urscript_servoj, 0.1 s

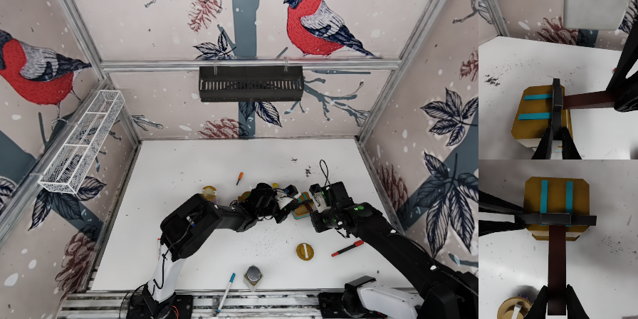R joints 18 66 43 -42 2 0, 251 -226 99, 40 12 -91, 30 -95 1, 16. L joints -49 120 65 35 24 9, 312 -159 92, 26 -90 -34, -96 -28 -1, 10. Camera -119 49 883, 64 0 -77, -1 -100 -1
servoj([0.3184, 1.1481, 0.7591, -0.7388, 0.0294, 0.0006]) # right
rq_move(210) # right
servoj([-0.8470, 2.0934, 1.1269, 0.6187, 0.4133, 0.1582]) # left
rq_move(226) # left

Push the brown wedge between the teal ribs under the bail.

servoj([0.3251, 1.2020, 0.7875, -0.7322, 0.0371, 0.0119]) # right
rq_move(254) # right
rq_move(255) # left
